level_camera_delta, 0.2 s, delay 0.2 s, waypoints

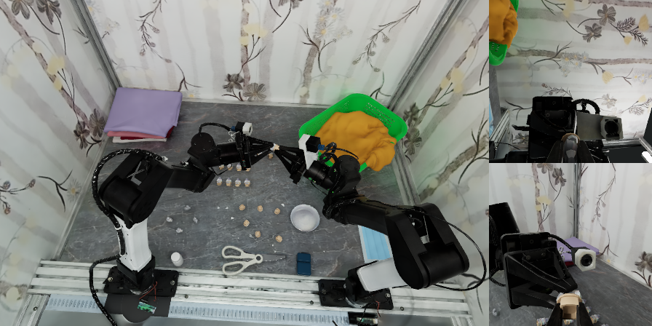R 113 638 475, -83 -8 54, 55 -1 84, 13. L 82 637 487, 98 -15 10, -16 -98 8, 9. Camera 877, 1 83 56, 100 -2 0

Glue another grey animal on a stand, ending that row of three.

R500498498500500500494 L500501500498500501519
